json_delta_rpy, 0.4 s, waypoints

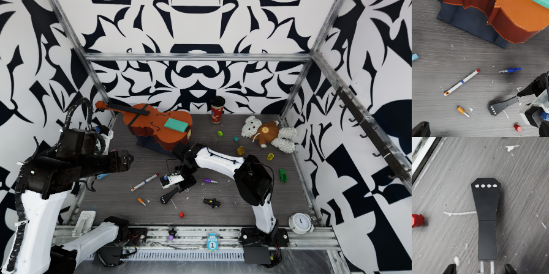R 195 75 91, -26 41 -87, 86 51 -2, 35. L 189 259 340, 60 -14 -79, 0 -98 18, 89. Camera -137 -39 897, 61 -1 -79, 0 -100 1

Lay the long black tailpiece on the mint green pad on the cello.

{"right": {"position": {"x": 0.7, "y": 8.9, "z": -21.1}, "rotation": {"roll": 0.4, "pitch": -0.4, "yaw": -1.5}, "grip": 0.39}, "left": {"position": {"x": -0.6, "y": 0.1, "z": -0.5}, "rotation": {"roll": 0.0, "pitch": -0.6, "yaw": 0.1}}}
